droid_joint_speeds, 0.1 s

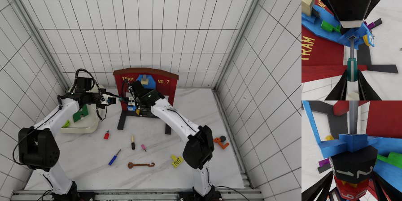R joints 41 112 112 -56 29 -53, 424 -52 230, 68 -7 -73, 72 -7 69, 86. L joints -8 102 86 -28 44 88, 447 124 226, 41 -76 -50, -71 8 -70, 22. Camera -120 -62 880, 64 0 -76, 0 -100 0

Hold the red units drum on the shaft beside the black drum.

[0.08, -0.07, 0.13, -0.23, 0.03, 0.06, 0.07, 0.00, 0.00, 0.00, 0.00, 0.00, 0.00, 1.00]
